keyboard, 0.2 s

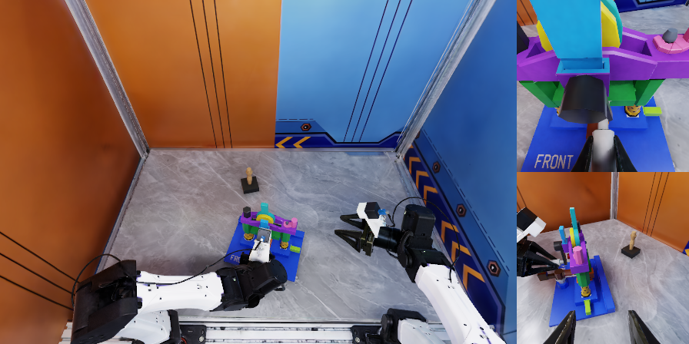R 231 669 380, -85 24 47, 48 0 88, 46. L 10 756 349, 21 50 84, 97 2 -26, 19. Camera 872, -1 75 66, 100 1 0

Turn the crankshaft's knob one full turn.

R> x1 L> a7 f1 w2 x19
